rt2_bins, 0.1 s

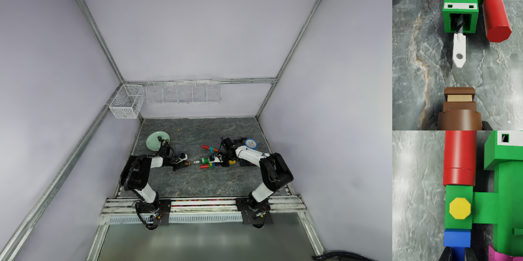R 248 -105 42, -4 51 -86, 99 12 2, 12. L 262 122 27, 10 -83 -55, -99 -15 3, 30. Camera -108 38 889, 62 0 -78, -2 -100 -1

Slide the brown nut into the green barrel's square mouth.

0 128 128 128 128 128 128 255 128 128 128 129 127 128 255
